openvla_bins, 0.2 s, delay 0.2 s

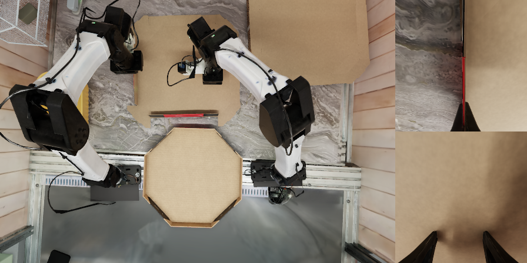R 50 -213 728, 0 2 100, -2 -100 2, 59. L -229 -225 721, 4 4 100, 100 -3 -4, 1. Camera 739, 0 -2 -100

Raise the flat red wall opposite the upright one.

128 128 128 128 128 128 165 127 128 128 128 127 128 37
